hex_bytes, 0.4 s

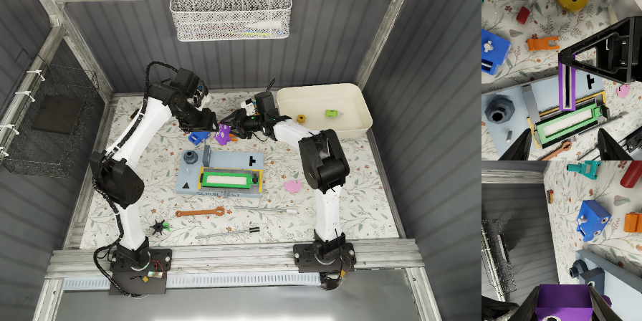R -74 815 625, -89 40 23, 39 92 -11, 47. L -129 744 560, 39 90 20, 91 -33 -26, 60. Camera 959, -2 86 50, 100 3 0

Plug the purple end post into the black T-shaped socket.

7FD7EE8078048117FDFB58007FF8058008008005AD
